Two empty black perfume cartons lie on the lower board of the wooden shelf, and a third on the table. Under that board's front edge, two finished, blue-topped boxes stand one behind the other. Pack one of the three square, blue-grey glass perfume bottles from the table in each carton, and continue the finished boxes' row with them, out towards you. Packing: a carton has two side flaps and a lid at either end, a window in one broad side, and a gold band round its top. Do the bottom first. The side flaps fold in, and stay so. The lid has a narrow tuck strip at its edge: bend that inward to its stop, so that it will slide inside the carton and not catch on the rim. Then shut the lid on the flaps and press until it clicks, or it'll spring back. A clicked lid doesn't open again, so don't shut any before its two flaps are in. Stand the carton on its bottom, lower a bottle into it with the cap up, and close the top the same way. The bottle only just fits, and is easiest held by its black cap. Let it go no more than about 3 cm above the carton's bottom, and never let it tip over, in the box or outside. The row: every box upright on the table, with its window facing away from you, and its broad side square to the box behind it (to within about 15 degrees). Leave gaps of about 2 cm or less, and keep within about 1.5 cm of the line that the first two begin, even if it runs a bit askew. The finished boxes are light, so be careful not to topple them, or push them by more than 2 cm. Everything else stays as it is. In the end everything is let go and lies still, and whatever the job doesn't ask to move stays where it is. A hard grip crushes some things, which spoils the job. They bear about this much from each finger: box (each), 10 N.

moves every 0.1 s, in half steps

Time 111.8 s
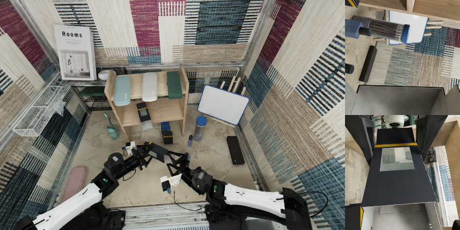C549 R493664323427508568506402518092 L476665337576515563502402522061

R496490501500510500500
R500482510501510502500
R497480507502506503500
R495480503
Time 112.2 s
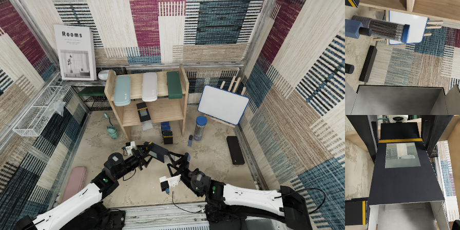C549 R494665324431509572505402518092 L476665337576515563502402522061

R493478500
R492480498
R494486499
hold
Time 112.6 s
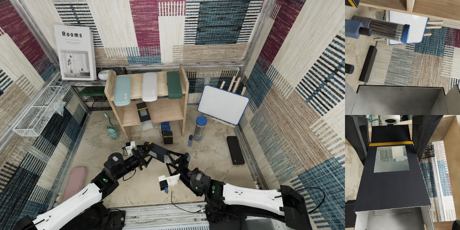C549 R493662324431508572507402517092 L476665337576515563502402522061

hold
hold
R499500498500498500460
R499500498500498500460
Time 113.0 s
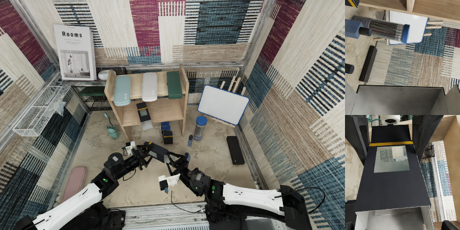C549 R493662324431508572507402517063 L476665337576515563502402522061

R499500498500498500460
R500500500500498500478
R500500500500500500488
hold
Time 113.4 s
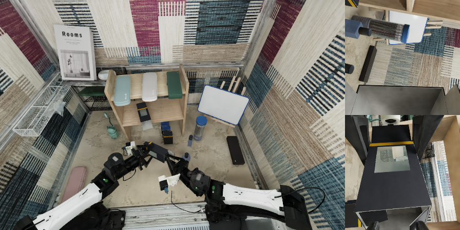C549 R493662324431508572507402517032 L476665337576515563502402522061

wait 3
R495502503
R487502506498500497500
R482504510
R482502512499502496500
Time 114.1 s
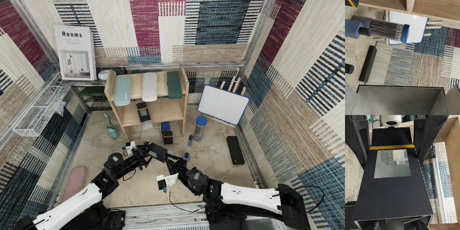C549 R491662325431509572506402518032 L476665337576515563502402522061

R488504508
R493502505
R511498488501496504500
R527496472503494508500 L502498496
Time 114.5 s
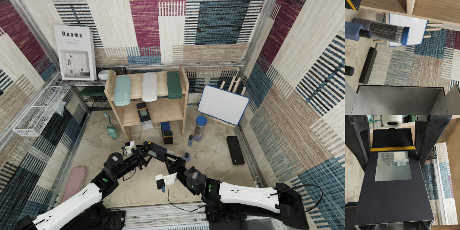C549 R490661324431508572506402517032 L475665337575516564502402522061

R544496458505490514500
R551508448503488515500
R537518416503462515500
R518520385506438515500
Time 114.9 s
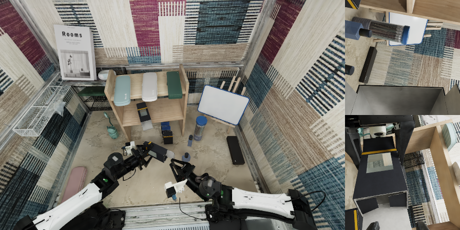C549 R498658315423496564517403515032 L475665337576515564502402522061

R526502421518426512500 L508488487498528497500
R537488470529424504500 L516478474495556493500
R553502541530444487500 L508470490495560493500
R547530562521448471500 L503460505499556491500
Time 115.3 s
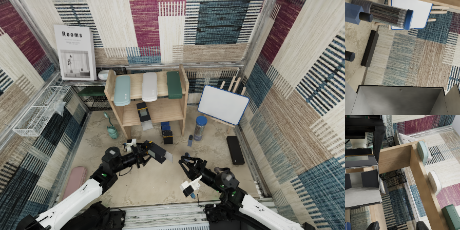C549 R508652319414483548522403506032 L475664337586516549503403526061

R523532526514448474500 L506466498503540493500
R507518495508454483500 L509476489504528495500
R490498461510460493500 L510480483505518497500
R484492452509468499500 L506482491506510498500
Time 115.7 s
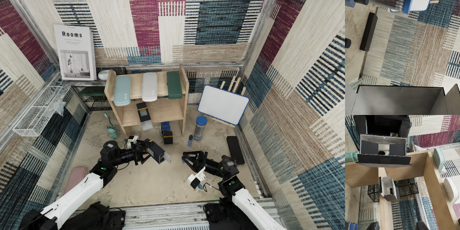C549 R511656323406491534512401507032 L476662337592514537504404527061

R492492471507484500500 L502482499506504498500
R497496485503492501500 L499484503507502500500
R498504494 L501486504
R499504496 L501490504
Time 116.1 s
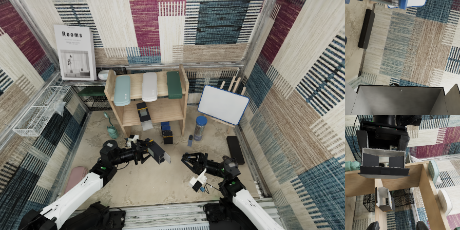C549 R510655320405490528512401505032 L476660336593512535504403524061

L499496503
hold
R500504500
R499506503
R499506503
R499506503
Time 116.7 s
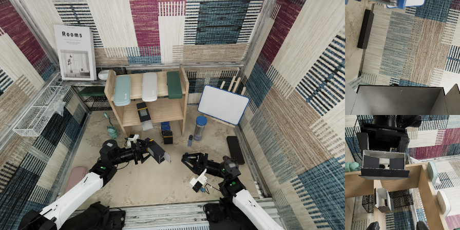C549 R510655320404489528512401504032 L476660337593512535504403523061

R499506503
R499506503
R484508484497492499495
R469510465497482499495
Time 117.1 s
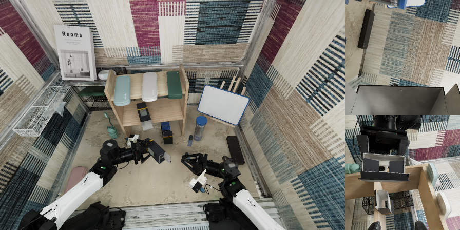C549 R509655318404489525512401505029 L476660337593513535504403524061

R455506456496474498495
R451504461496474498495
R449496467495476496500
R448482470497476499500
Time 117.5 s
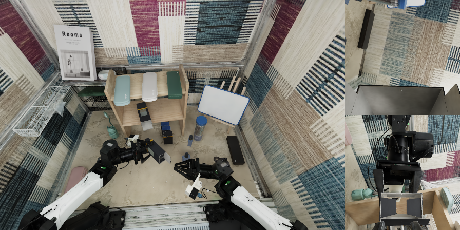C549 R500657310401494509508401513023 L476660337593513535504403524061

R454476490499482498500
R462482512498490497500
R475486527499498498500
R484488526500502500500
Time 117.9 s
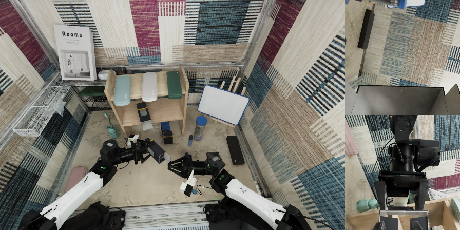C549 R494658312400498503503402518023 L476660337593513535504403524061

R493490525501504502500
R496486527503506501500
R498484533504506502500
R498486536503508501500
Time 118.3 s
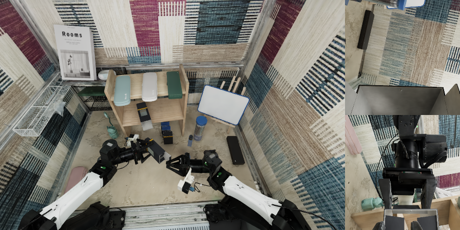C549 R492659314400500504501402520023 L476660337592513536504403523061

R500486529504506502500
R500484522504506502500 L503502493
R506482498506502505500 L504502492
R511478480510498508500 L504502492
